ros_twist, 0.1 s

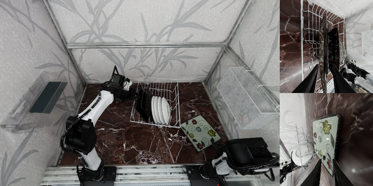R 136 -399 57, 80 23 -56, -50 -27 -82, 26. L 394 85 224, 32 -65 -69, -14 -75 65, 34. Camera -114 66 876, 64 -1 -77, -1 -100 0

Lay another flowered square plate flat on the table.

right_twist: {linear: {x: 0.099, y: 0.088, z: 0.131}, angular: {x: -0.29, y: 0.08, z: 0.85}}
right_gripper: {position: 0.040}
left_twist: {linear: {x: 0.020, y: -0.035, z: -0.039}, angular: {x: 0.00, y: 0.00, z: 0.00}}
left_gripper: {position: 0.025}
